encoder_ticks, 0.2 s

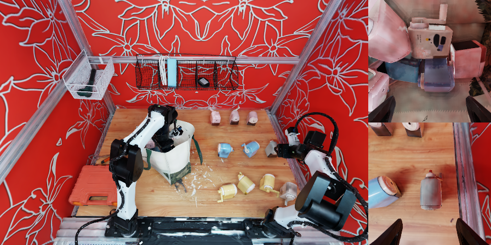R joints -32 83 55 -28 -19 -26, 336 -446 130, 63 1 -78, 1 -100 -1, 69. L joints -21 114 105 -89 -2 31, 321 174 145, -11 8 -99, -79 -61 4, 91. Camera -135 67 880, 65 0 -76, 0 -100 0
1684,2992,2675,1725,1827,1751,69,1812,3341,3244,1040,2023,2405,91

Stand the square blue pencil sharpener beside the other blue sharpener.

1684,2992,2675,1725,1827,1751,70,1805,3343,3232,1049,2014,2332,92
